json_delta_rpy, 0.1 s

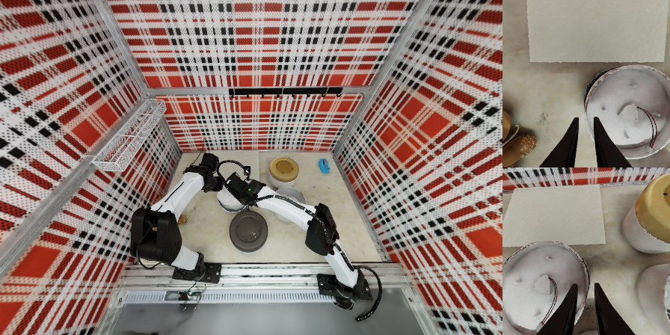R 358 121 135, 67 4 -74, 5 -100 -1, 24. L 355 284 132, 36 2 -93, 6 -100 1, 22. Camera -49 62 796, 64 6 -77, 8 -100 -1

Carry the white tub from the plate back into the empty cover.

{"right": {"position": {"x": 2.3, "y": 0.2, "z": -4.8}, "rotation": {"roll": -0.2, "pitch": 0.2, "yaw": 0.3}}, "left": {"position": {"x": 0.8, "y": 1.4, "z": -5.2}, "rotation": {"roll": 0.1, "pitch": 0.0, "yaw": -0.3}, "grip": 0.26}}
